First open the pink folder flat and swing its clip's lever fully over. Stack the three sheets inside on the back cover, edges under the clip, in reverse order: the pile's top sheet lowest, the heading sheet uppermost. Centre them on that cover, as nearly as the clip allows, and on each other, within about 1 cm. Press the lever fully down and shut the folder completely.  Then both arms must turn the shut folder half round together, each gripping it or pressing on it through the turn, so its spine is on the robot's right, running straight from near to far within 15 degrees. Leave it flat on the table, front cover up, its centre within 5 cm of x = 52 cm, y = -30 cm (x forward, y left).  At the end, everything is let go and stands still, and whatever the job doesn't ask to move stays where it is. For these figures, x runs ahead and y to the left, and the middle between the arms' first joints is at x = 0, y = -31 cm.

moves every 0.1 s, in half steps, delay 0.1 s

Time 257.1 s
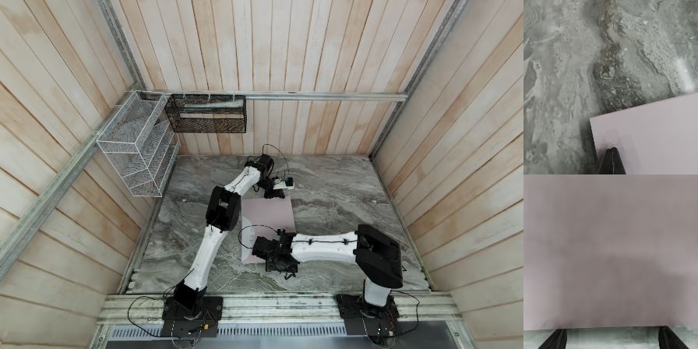C550 R518718318499598518600502494069 L527710392570570486481500402000

L493534493495500507500
L493534493496500510500
L493534493496498510500
L493532493496498510500
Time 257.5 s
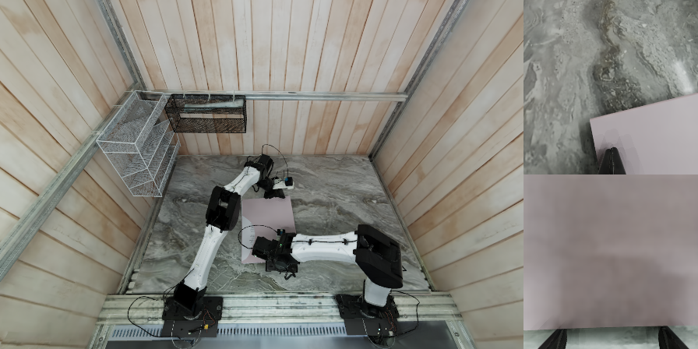C550 R518718318499598518600502494069 L527709392571569486481499402000

L493534493496498510500
L491534492496498512500
L491534492496498512500
L491534492496498512500
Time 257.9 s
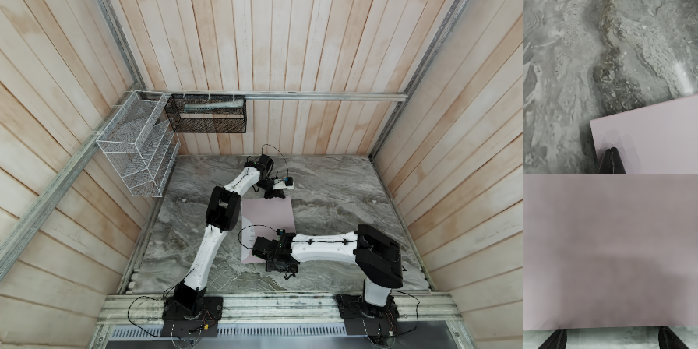C550 R518718318499598518600502494069 L528709392572568486481499402000

L494512497499500506500
L500492500500500500500
L490464500499500492500
L480436501497500481500
L480432501497500481500
L465410500500496486500
L451388504503492492500
L440366506507488495500
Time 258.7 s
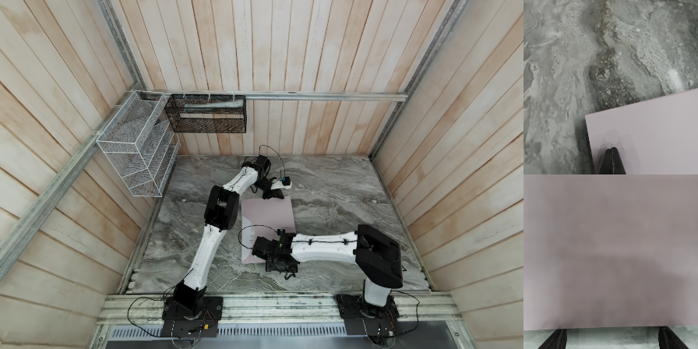C550 R518718318499598518600502494069 L525709391574565482481495402000

R495500505500496500500 L431350513511486496500
R495500505 L451358514517490493500
R490498512500494502500 L447362511517490493500
R485494520500490502500 L440372506515492496500
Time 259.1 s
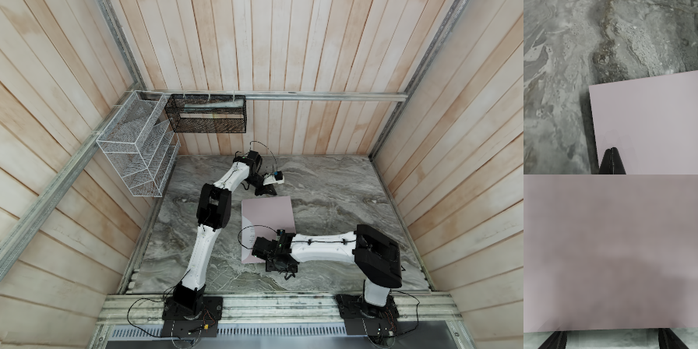C550 R518719318500598518600501494069 L516701392574566485487492401000

R480492525500494502500 L424376504514490498500
R479492529500498502500 L412372507516488499500
R483494532500502502500 L407368509518486499500
R485494538500506502500 L410372505518488499500
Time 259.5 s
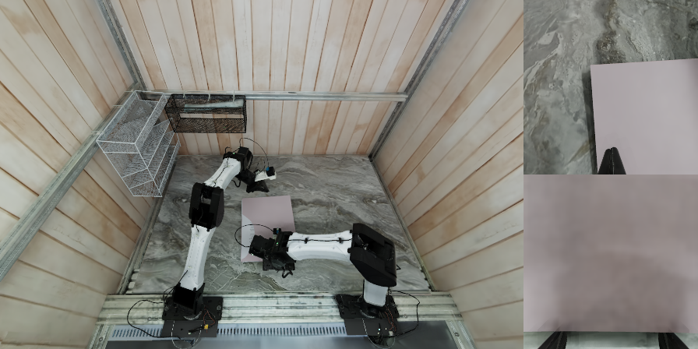C550 R515719320499598518600502497069 L506695393573567488493490401000

R483494544500508502500 L411382499516488499500
R482492548500510502500 L410392495514488500500
R483492552500512500500 L408396495514488500500
R485492554498514500500 L406396494514488502500
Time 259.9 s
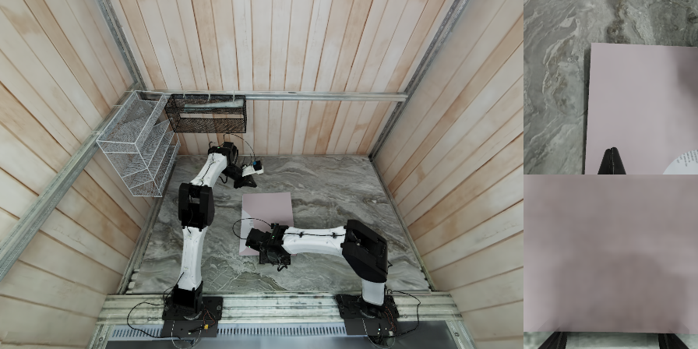C550 R512719325499598518600502493069 L492688394572569494501490400000

R486494559498514500500 L406398494516490503500
R492494561498516500500 L406396494518490503500
R496494562498516500500 L407394497520490503500
R496492560498516500500 L408392495520490503500
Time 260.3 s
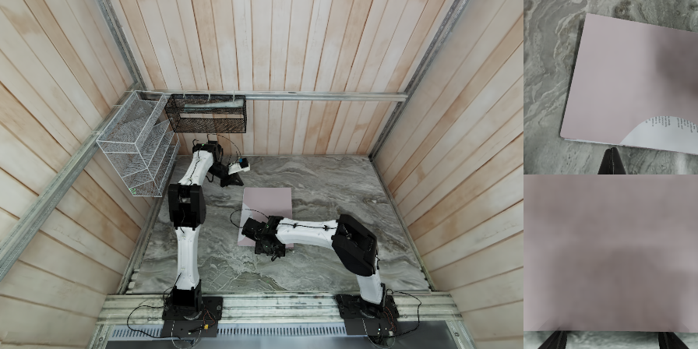C550 R508719334500598519599503487069 L478686394571571497508488401000

R504494560498510500500 L408392493520490503500
R512494561498506500500 L406398492520490503500
R518494560 L408404491517490505500
R518494572 L437414489516492503500
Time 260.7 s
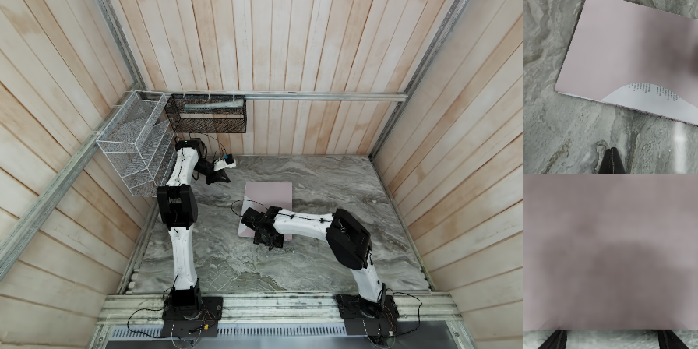C550 R508719343501598519598503481069 L463681395569572503514490402000

R517494580 L468426486514496502500
R522494589498494500500 L492442485512500500500
R527494584498490500500 L500442488512502500500
R524494561498490500500 L502442488512502500500
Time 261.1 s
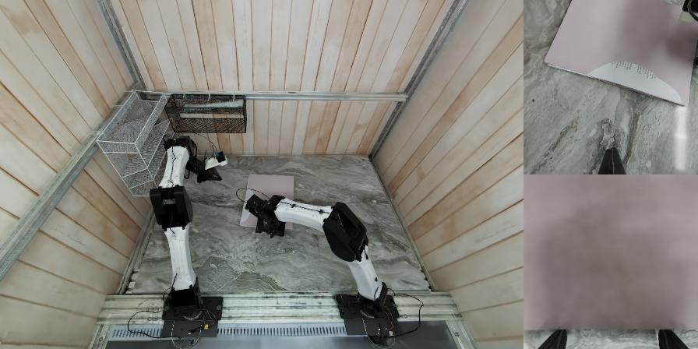C550 R511719355501598519598503480069 L457678395568573506518491402000

R520494548498488500500 L502440490514500500500
R515496541498488500500 L501442494514500500500
R513496541498490502500 L501446496514500500500
R513496541498492502500 L500462498510500500500
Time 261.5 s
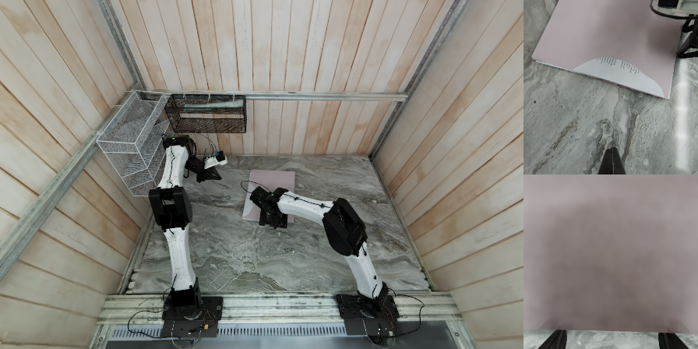C550 R514718362501598519599502484069 L457675394568573507517493402000

R512494537498494502500 L500482500
R507494530497494504500
R506494525497494504500 L500504502
R506494525497494504500 L500504502
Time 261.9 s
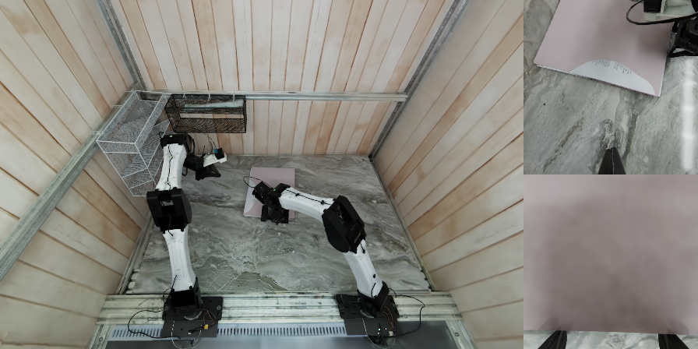C550 R515718367501598519599501487069 L457671394568573509517497402000

R506496525497496504500 L502504502
R506496525497496504500 L502504502
R503496519 L502504502
R502494514 L500504502
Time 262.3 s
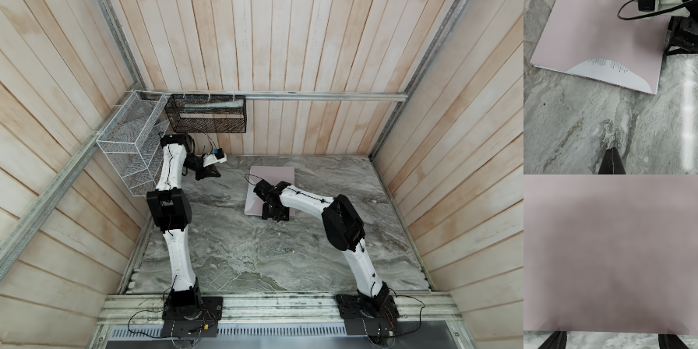C550 R516719370502598519599501488069 L457671394568573509517497402000

R500494510 L500504502
R500494510 L502504502
R500494510 L502504502
R500494510 L502504502
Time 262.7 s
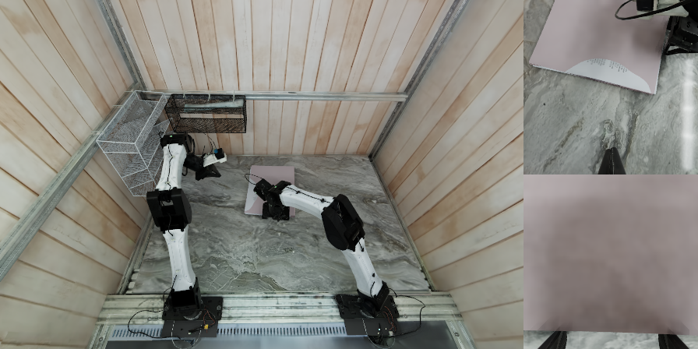C550 R516719370502598518599500489069 L457671394568573509517497402000

R501496508 L502504502
R499498504 L502504502
L502504500
L500504500
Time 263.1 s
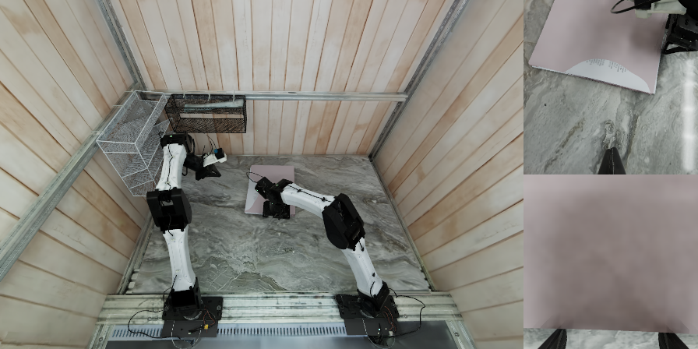C550 R517718371500598518599502489069 L457671394568573510517497402000

L500504500
L500504500
L500504500
R498492475 L500504500498500500540
R498484451 L500504500498500500540
R503460434514496500524 L500504500498500500540
R504428428528492501524 L500504500498500500540
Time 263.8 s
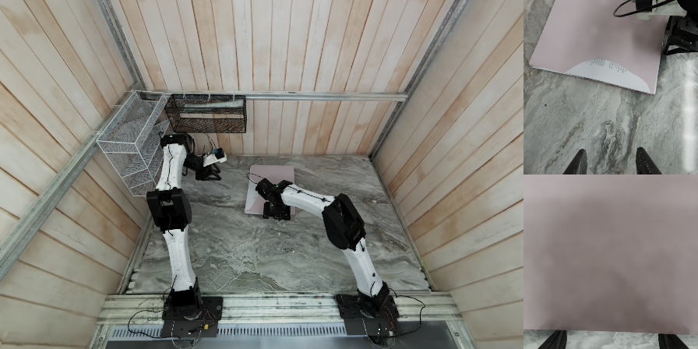C550 R517719369500599517599501489075 L457671394568573510517497402042

R499430447528494501512 L500504500498500500540
R497418469540494505500 L500504500498500500528
R507420473546496504500 L500500498500500500512
R518440475538500500500 L500498498500500500505
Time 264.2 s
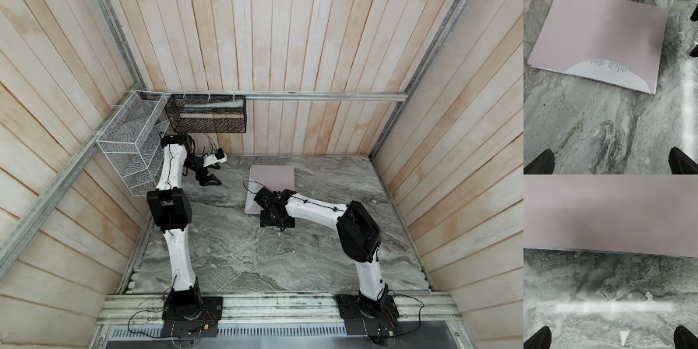C550 R517711358499596527600502496092 L457671394568573509517497402090

R513432474540498503500
R509434481542498505500
R518438477540498503500
R511446486532500503500
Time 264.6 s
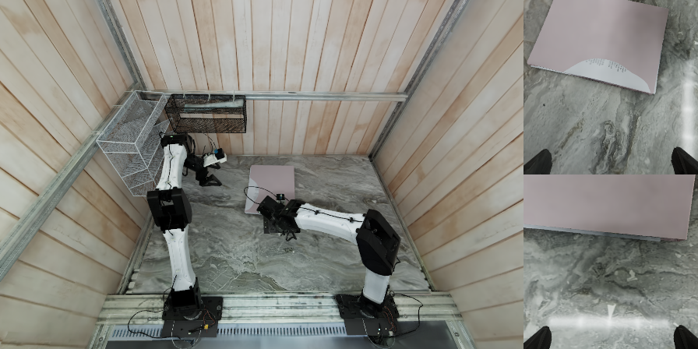C550 R520704352497591541600502501092 L457671394568573509517496402092

R509450493530502503500
R511458494528504503500
R516462487526502502500
R512460488524502504500
